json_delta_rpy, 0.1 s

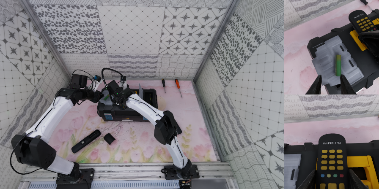R 446 35 209, 73 -2 -68, -7 -100 -4, 50. L 409 181 242, 55 -35 -76, -52 -86 2, 29. Camera -86 -51 896, 60 -4 -80, -3 -100 2

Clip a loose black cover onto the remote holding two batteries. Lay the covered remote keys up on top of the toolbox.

{"right": {"position": {"x": -0.1, "y": 0.6, "z": 0.2}, "rotation": {"roll": 0.0, "pitch": -0.1, "yaw": 0.0}, "grip": 0.32}, "left": {"position": {"x": 3.2, "y": 1.0, "z": -0.4}, "rotation": {"roll": 1.2, "pitch": -0.2, "yaw": -0.3}, "grip": 0.30}}
